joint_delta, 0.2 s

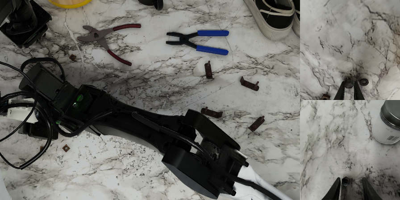R joints 62 152 126 -19 -22 -22, 250 311 23, -3 75 -66, 100 5 1, 34. L joints 0 133 108 -59 -5 -50, 472 315 18, 9 8 -99, 76 -65 2, 14. Camera -1 9 858, 35 2 -94, 1 -100 -1

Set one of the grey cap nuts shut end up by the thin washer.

R504510511488501499501 L499499498493495497486
